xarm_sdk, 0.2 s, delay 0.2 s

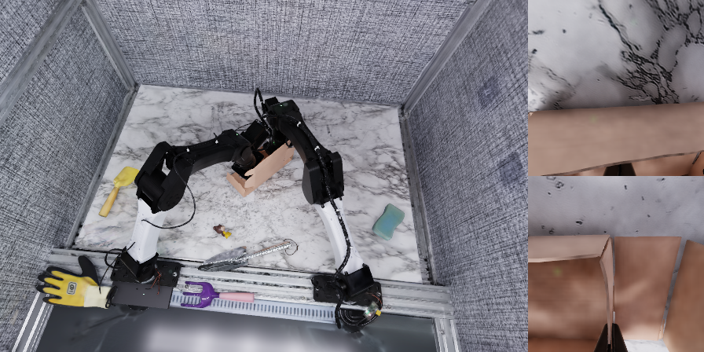R 433 -65 27, -4 1 -100, 72 -69 -4, 2. L 381 21 15, 20 -16 -97, 77 -58 26, 0. Camera -106 -50 915, 46 3 -89, 9 -100 2
right.set_servo_cartesian([433.5, -65.4, 26.8, -177.9, 1.4, 46.0])
right.set_gripper_position(14)
left.set_servo_cartesian([381.2, 20.6, 15.1, 165.0, 0.6, 53.0])
left.set_gripper_position(0)

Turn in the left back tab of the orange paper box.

right.set_servo_cartesian([427.8, -65.5, 2.3, -176.9, 4.2, 46.6])
right.set_gripper_position(0)
left.set_servo_cartesian([365.6, 30.5, -8.4, 170.1, 0.4, 53.0])
